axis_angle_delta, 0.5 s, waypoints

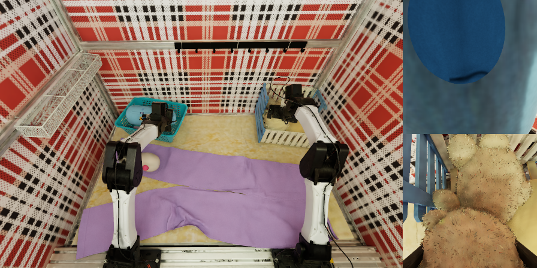R 603 -350 150, 57 -9 -81, -22 -97 -5, 89. L 623 230 121, 81 -8 -58, 57 -14 81, 67. Camera -50 55 797, 64 0 -77, -1 -100 0

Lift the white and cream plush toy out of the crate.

right position: 0.4 -0.1 -1.5; rotation: 0.20 0.90 -0.38 1.0
left position: -0.4 0.2 6.8; rotation: -0.09 -1.00 -0.03 6.3; gripper: 2.6
